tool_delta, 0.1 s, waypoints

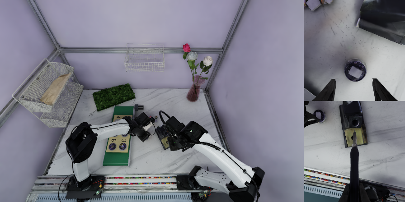R 128 700 279, -4 97 24, 97 -2 24, 13. L -48 844 403, 24 94 23, 67 1 -74, 57. Camera 897, 0 77 63, 100 0 0

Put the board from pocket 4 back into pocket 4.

R503507506499504503487 L498502518500500501501
